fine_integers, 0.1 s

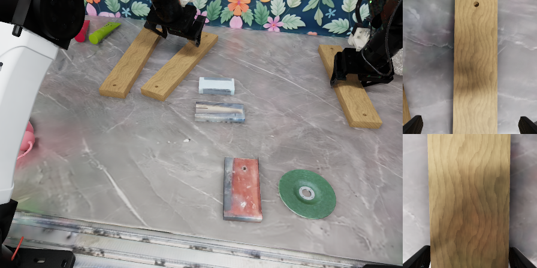R 471 -328 21, 39 -1 -92, -5 -100 0, 72. L 550 99 80, 43 -18 -88, -39 -92 -1, 92. Camera -104 28 419, 69 1 -73, 4 -100 2
47061,-32849,2083,30742,-726,6197,7225,55039,9859,7955,29030,-5981,7205,9249

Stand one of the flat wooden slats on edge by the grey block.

45482,-32870,5740,30843,-835,5667,7163,54483,9703,3782,29088,-5970,6905,9295
